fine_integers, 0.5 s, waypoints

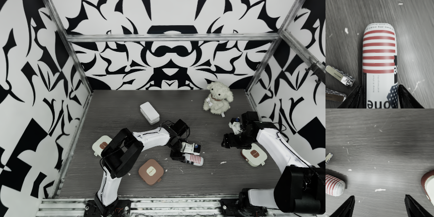R 264 -287 104, 20 18 -96, 2 -98 -18, 74. L 236 -58 35, -14 -48 -87, -96 26 1, 50. Camera -122 67 885, 63 -1 -78, -1 -100 1
26423,-28702,10375,-29401,9,-3037,7394,23552,-5815,3455,16362,-21388,4272,5014

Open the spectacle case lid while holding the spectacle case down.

24248,-25827,9105,-26176,-5428,-4001,7456,23542,-5798,3458,16371,-21396,4254,804
